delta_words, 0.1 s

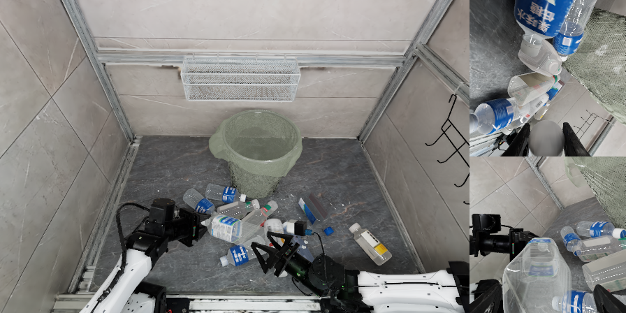R 91 682 263, -76 8 65, 56 60 58, 92. L -83 736 348, 67 57 48, 10 -71 70, 31. Camera 874, 1 76 65, 100 -1 0

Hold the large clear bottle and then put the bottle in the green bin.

R left 10 up 6 away 4 tipleft 2 L right 3 up 1 near 1 ccw 1 close 31
